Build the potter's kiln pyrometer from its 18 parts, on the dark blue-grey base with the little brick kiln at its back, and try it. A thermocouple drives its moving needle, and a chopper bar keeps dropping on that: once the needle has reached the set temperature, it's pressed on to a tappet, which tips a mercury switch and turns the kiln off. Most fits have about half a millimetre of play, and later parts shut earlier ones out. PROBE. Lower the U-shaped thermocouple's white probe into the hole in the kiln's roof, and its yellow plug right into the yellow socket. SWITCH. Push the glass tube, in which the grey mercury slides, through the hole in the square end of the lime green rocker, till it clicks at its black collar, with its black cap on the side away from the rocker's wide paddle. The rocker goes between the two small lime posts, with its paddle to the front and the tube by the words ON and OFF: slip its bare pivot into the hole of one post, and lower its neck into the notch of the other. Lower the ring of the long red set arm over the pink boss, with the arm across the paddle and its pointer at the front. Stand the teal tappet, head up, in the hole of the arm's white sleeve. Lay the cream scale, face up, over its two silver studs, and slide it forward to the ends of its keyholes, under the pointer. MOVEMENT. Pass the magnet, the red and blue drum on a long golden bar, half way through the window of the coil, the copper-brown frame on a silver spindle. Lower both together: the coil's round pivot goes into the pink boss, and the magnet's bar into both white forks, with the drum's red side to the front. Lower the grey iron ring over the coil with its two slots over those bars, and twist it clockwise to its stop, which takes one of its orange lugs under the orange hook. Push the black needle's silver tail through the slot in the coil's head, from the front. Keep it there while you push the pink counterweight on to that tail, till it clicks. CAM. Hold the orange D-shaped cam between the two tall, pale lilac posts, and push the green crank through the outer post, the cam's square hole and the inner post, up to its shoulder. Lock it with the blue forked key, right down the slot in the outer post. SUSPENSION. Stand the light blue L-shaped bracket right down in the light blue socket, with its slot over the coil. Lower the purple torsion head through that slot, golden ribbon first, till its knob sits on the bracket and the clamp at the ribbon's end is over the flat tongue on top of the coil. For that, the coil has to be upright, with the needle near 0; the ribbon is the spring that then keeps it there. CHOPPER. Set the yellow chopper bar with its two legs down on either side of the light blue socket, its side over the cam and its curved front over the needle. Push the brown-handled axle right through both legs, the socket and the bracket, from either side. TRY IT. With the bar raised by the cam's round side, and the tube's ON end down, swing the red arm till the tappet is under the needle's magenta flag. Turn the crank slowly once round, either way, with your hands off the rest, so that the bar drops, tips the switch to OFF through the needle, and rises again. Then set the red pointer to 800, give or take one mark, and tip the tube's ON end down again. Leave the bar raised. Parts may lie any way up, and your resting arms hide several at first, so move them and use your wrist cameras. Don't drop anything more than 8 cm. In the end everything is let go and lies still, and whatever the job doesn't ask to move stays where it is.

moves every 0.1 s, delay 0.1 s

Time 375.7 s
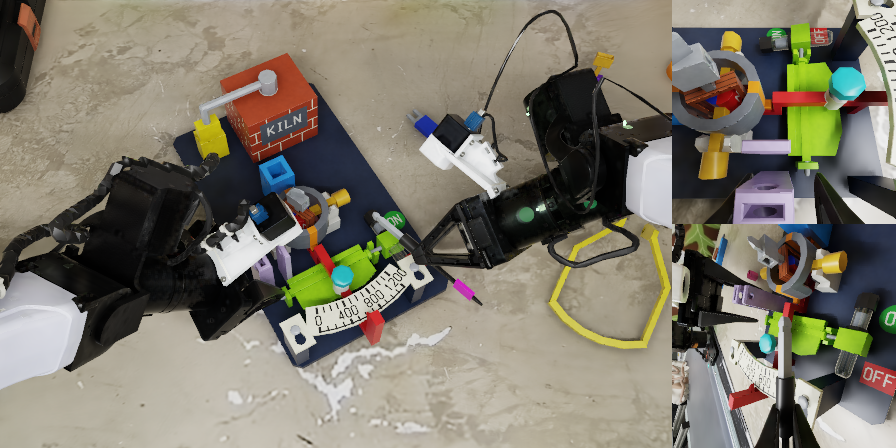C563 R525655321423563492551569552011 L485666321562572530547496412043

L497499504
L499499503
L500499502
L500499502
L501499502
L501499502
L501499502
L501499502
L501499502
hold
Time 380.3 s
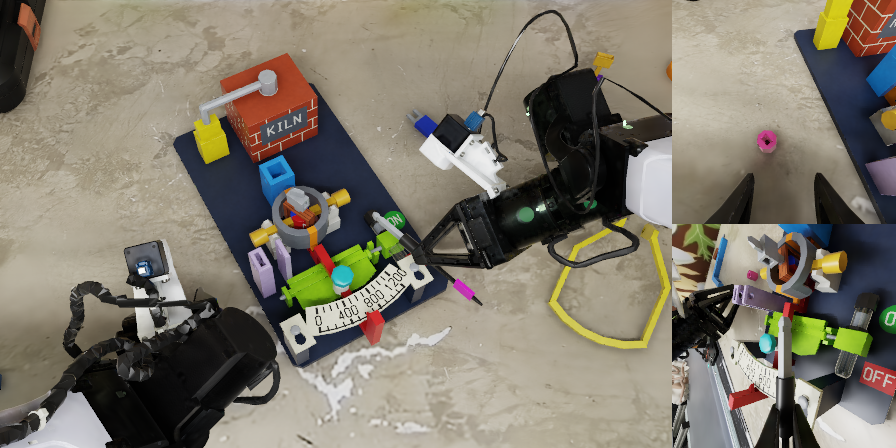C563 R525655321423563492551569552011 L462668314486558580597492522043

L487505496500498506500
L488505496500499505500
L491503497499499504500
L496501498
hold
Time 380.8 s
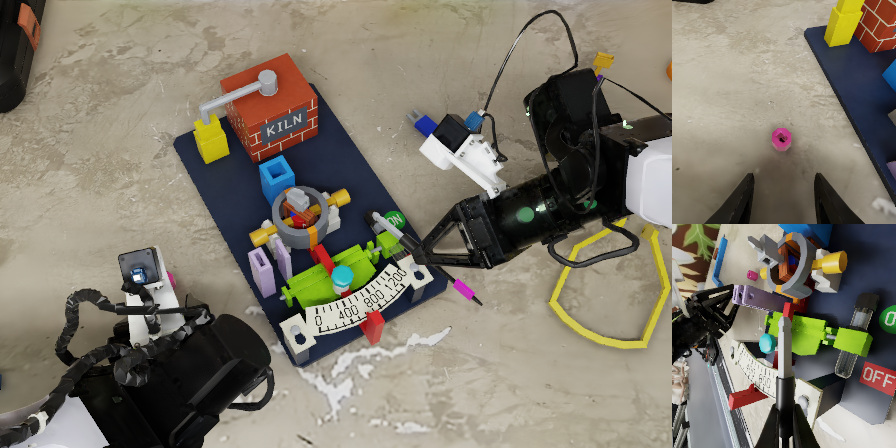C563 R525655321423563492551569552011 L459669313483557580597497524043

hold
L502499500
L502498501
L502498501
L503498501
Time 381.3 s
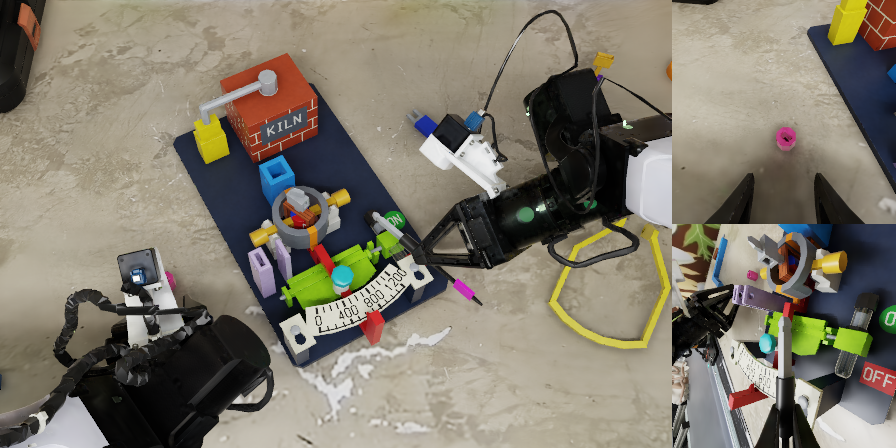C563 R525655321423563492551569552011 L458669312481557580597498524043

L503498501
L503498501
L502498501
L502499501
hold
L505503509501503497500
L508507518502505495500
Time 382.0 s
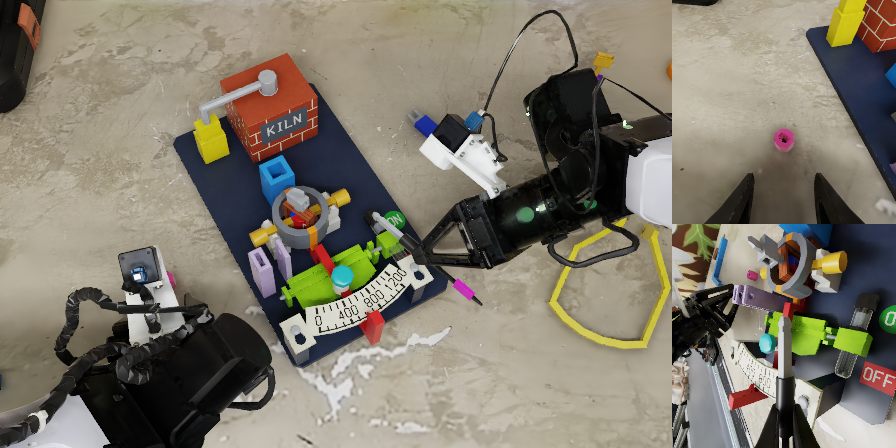C563 R525655321423563492551569552011 L458668313482557580597497524043

L507508516501506495500
L503514514500505498500
L501515511499505499500
L499517512498503500500
L498514508498503500500
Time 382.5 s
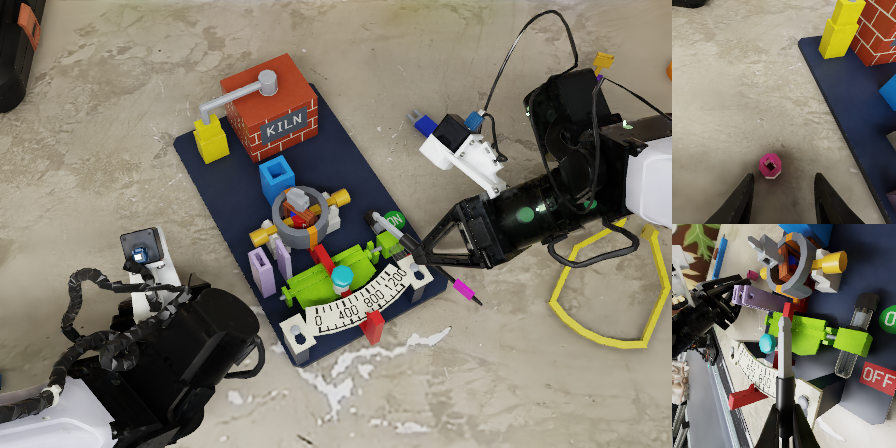C563 R525655321423563492551569552011 L459670319485555582597493522043

L499512505498503500500
L499511504498503500500
L497513503498502501500
L495514503497501501500
L497512501497501501500
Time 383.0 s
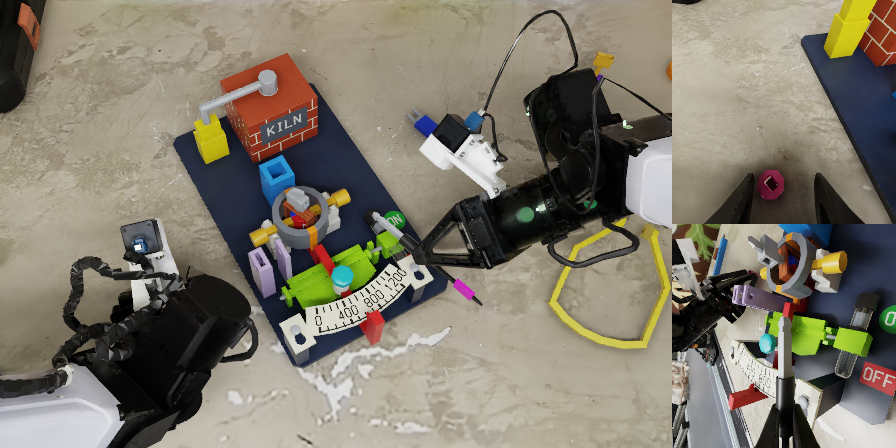C563 R525655321423563492551569552011 L458673323485556582597493523043

L496509499498501501500
L496508497499501502500
L496507498
L495508497
L495508496
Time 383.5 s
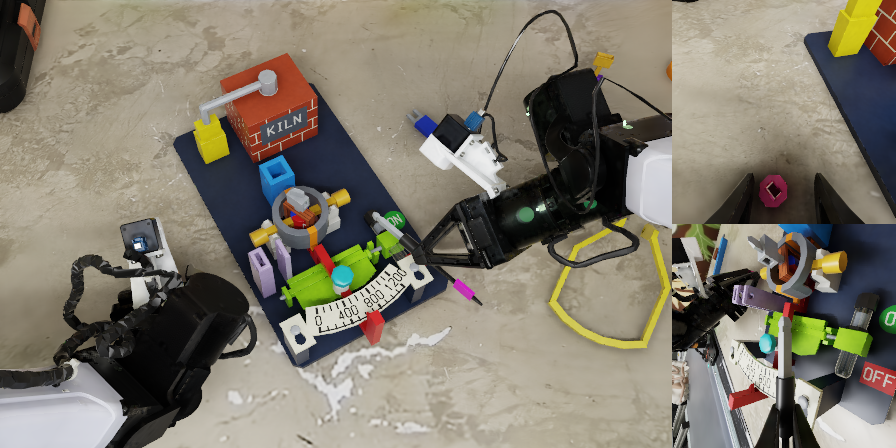C563 R525655321423563492551569552011 L457674323484556581597494523043

L495508496498501502500
L494508496498501502500
L494508496498501502500
L496507497
L499504498
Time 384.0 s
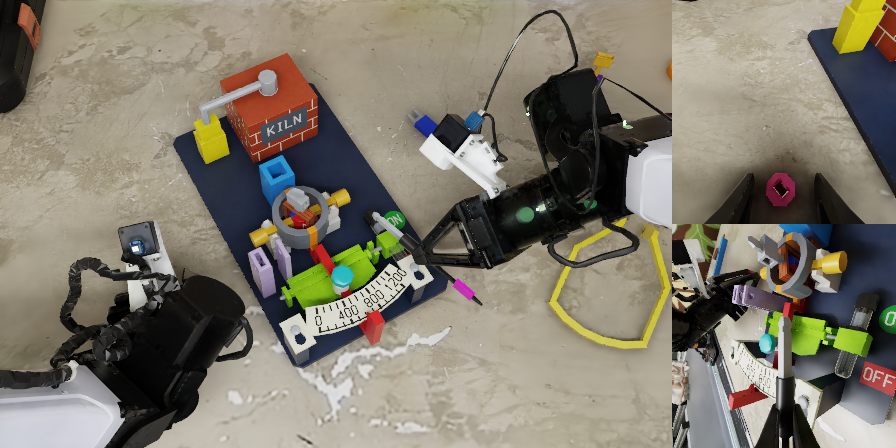C563 R525655321423563492551569552011 L456675323483556581597495523043

L501502500
hold
hold
hold
hold
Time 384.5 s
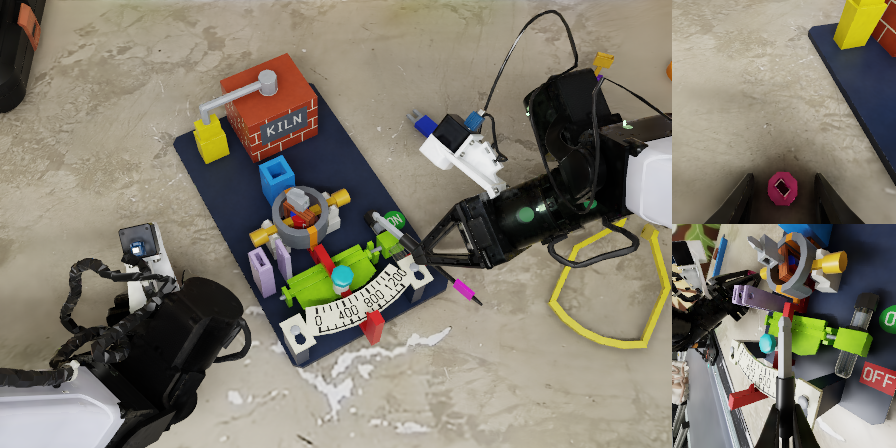C563 R525655321423563492551569552011 L456675322484557581597496522043

hold
hold
L500500499500499500460
L500500499500499500460
L500500499500499500478
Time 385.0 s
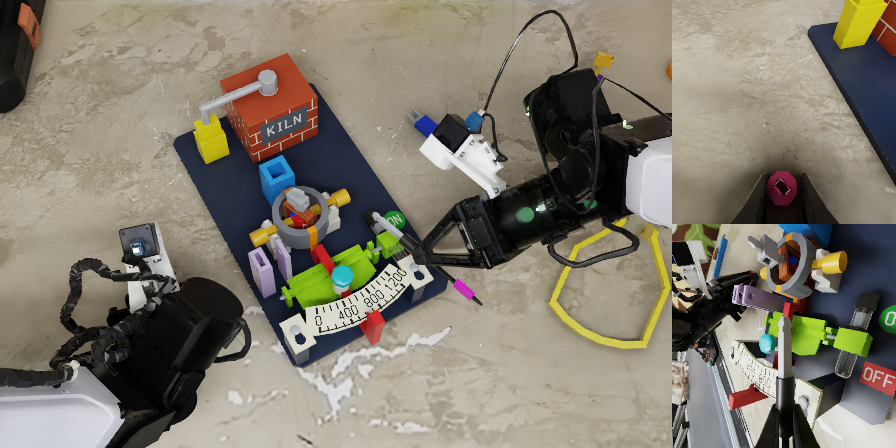C563 R525655321423563492551569552011 L456676322484557581597496522020

L500500499500500500483
L500500499500500500483
L500500499500500500483
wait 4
L499489498497499501490
L499479496495500502490
L500477500489497497490
L504478506486495490490
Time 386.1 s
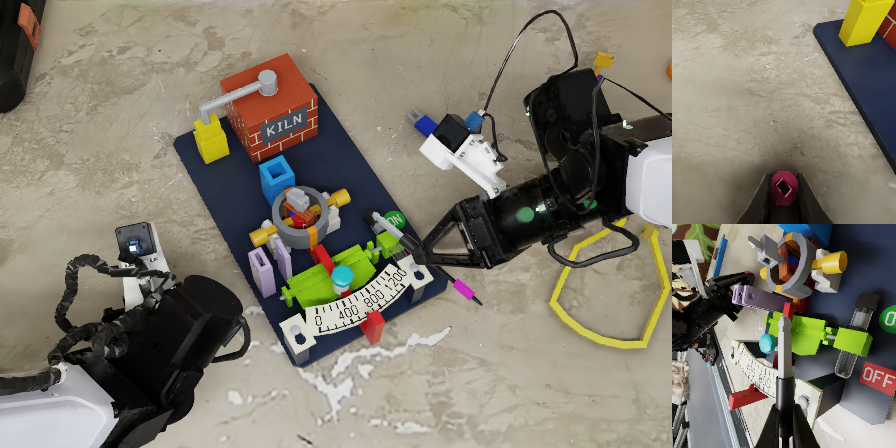C563 R525655321423563492551569552011 L455675321482559579597498523017

L504491506482493486490
L501501502479491485490
L501506497478491484490
L503506496479490483490
L503506495479489482490
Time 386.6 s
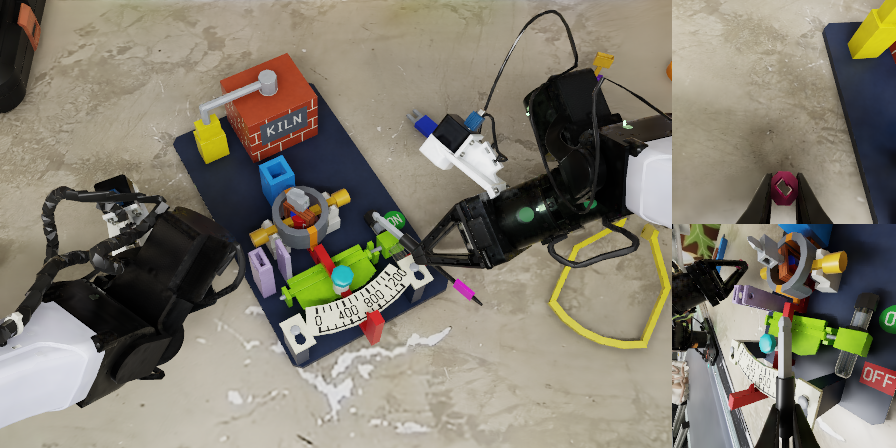C563 R525655321423563492551569552011 L456669324485575564593488536017

L503505494479488482490
L504503494480487482490
L505501493480486483490
L505499492480486483490
L504497491481485483490
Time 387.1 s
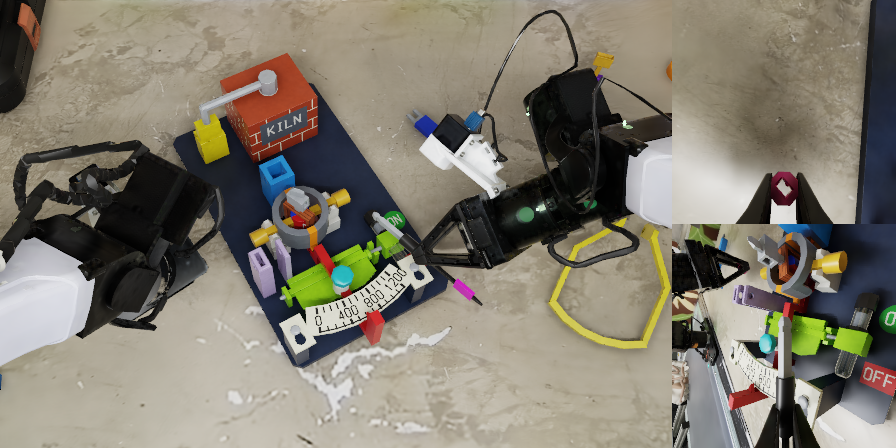C563 R525655321423563492551569552011 L456670323493590543581480555017

L504495491481484483490
L504494490481484484490
L505492490481483484490
L505491489481483484490
L505490488481482485490
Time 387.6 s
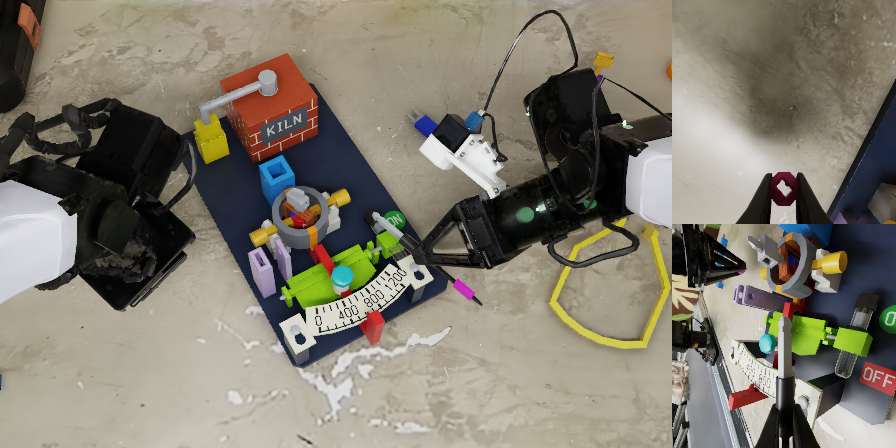C563 R525655321423563492551569552011 L456669322503597525566479573017

L505489488481482485490
L505487488481482485490
L505486488481481485490
L506485489481481484490
L507484490481480484490
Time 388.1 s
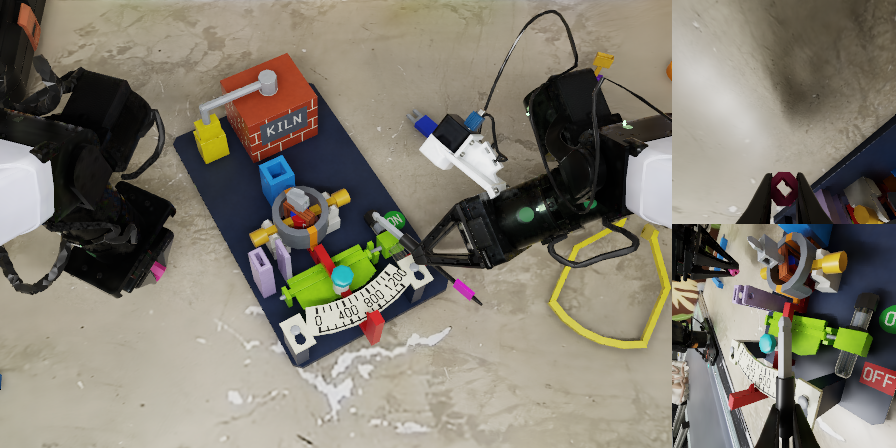C563 R525655321423563492551569552011 L456665320515599508544486589017

L509495494486482485490
L510504498490485487490
L509509500494490489490
L506512499495494492490
L504512499497497495490
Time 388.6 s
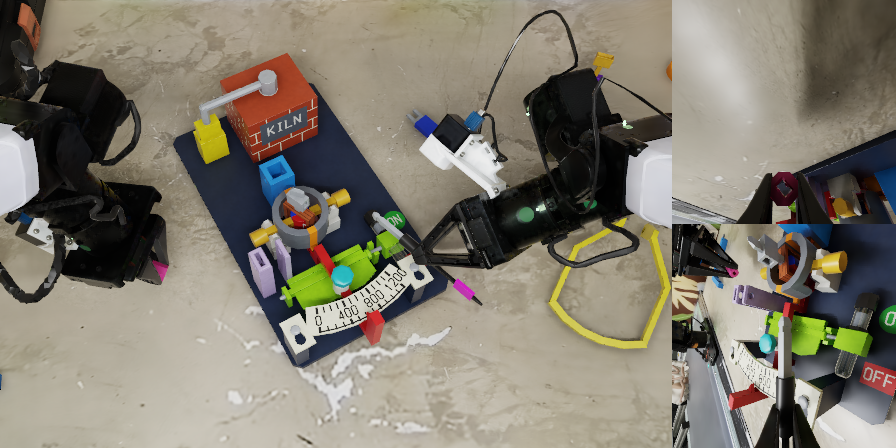C563 R525655321423563492551569552011 L458665320529596499522494597017

L503511499498499497490
L503510498498500497490
L502509497498500498490
L502509497498500498490
L502509497
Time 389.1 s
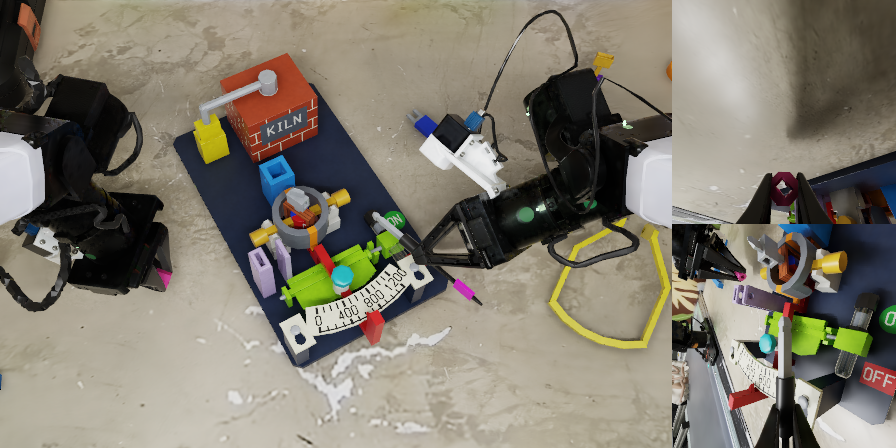C563 R525655321423563492551569552011 L458669319530595498521495598017

L502508497
L502505498
L502502498
L502501498
L502501498
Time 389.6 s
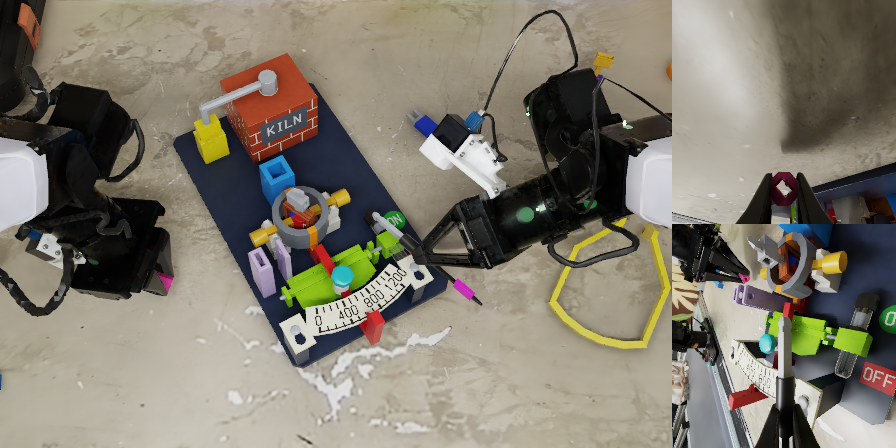C563 R525655321423563492551569552011 L458671319530595498521495598017

L501501497
L501501498
L501500498
hold
hold
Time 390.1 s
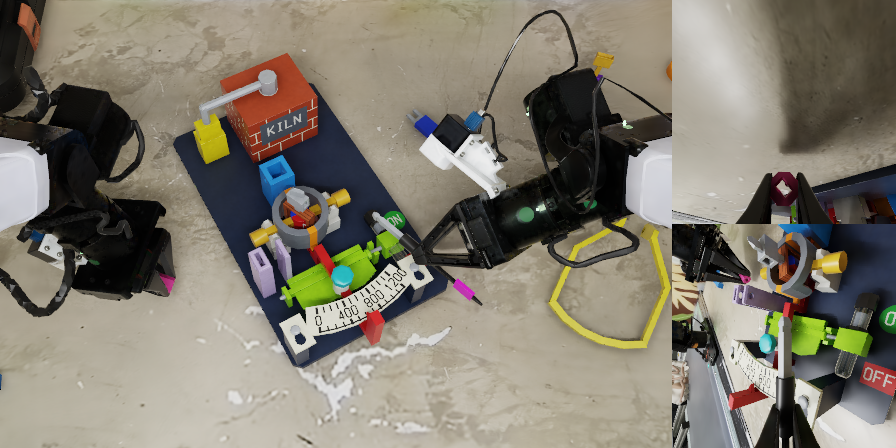C563 R525655321423563492551569552011 L458671319531595498521496598017

hold
hold
hold
hold
L498503501501500504490
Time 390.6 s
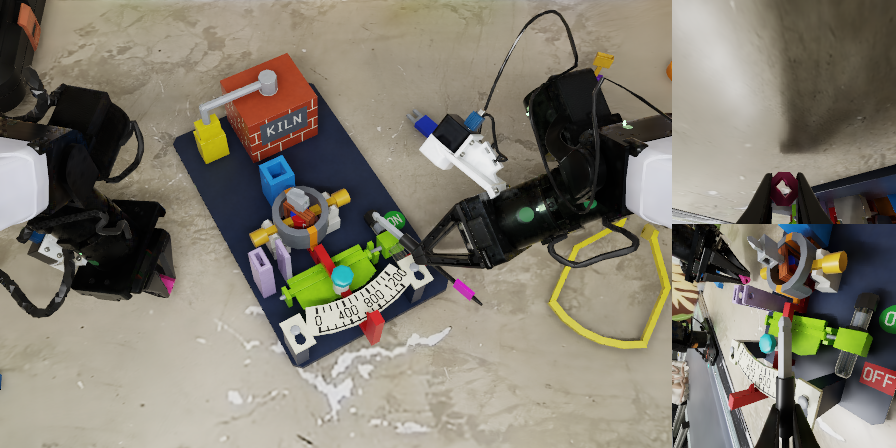C563 R525655321423563492551569552011 L458671319532595497521496598017

L497505502502499507490
L497506502502499507490
L497507502502498508490
L498509502503498509490
L499510501503499508490
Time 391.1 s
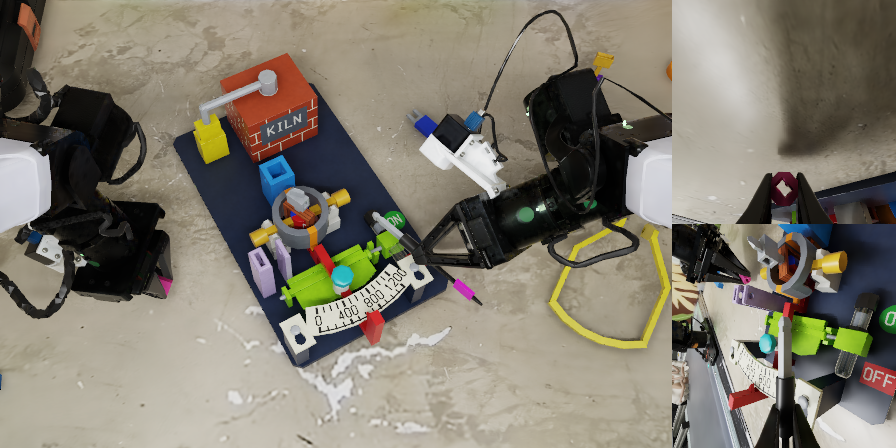C563 R525655321423563492551569552011 L458672319528596497520497598017

L500510500502499507490
L500507501502499506490
L500505503502499504490
L500503503502499503490
L500503503502499503490
